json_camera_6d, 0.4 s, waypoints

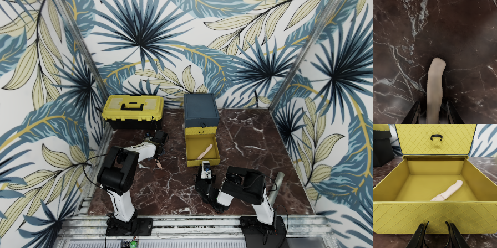R 94 232 917, -5 -64 77, 100 -4 3, 31. L -193 170 993, -24 22 95, 88 -35 31, 33. Camera 902, 1 -62 -78
{"right": {"position": [0.094, 0.232, 0.917], "rotation": [-0.007, -0.767, -0.642, 0.999, -0.038, 0.035], "gripper": 0.031}, "left": {"position": [-0.193, 0.170, 0.993], "rotation": [-0.401, -0.910, 0.110, 0.884, -0.353, 0.306], "gripper": 0.033}}

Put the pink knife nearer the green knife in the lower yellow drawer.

{"right": {"position": [0.094, 0.232, 0.917], "rotation": [-0.006, -0.767, -0.641, 0.999, -0.038, 0.036], "gripper": 0.024}, "left": {"position": [-0.191, 0.174, 0.995], "rotation": [-0.397, -0.908, 0.137, 0.890, -0.344, 0.300], "gripper": 0.024}}
